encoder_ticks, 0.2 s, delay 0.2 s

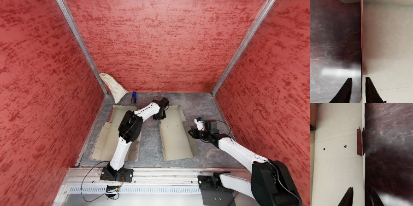R joints 11 78 35 -13 -22 14, 298 -189 57, 45 45 -77, 17 -89 -42, 23. L joints -32 130 105 -54 -4 -43, 416 57 33, 19 -5 -98, 20 -98 9, 20. Camera -43 67 800, 63 4 -77, 8 -100 1
2168,2934,2443,1905,1801,2204,23,1681,3522,3246,1430,2004,1554,20

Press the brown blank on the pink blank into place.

2148,2883,2525,1767,1791,2184,24,1698,3488,3321,1321,2010,1575,22
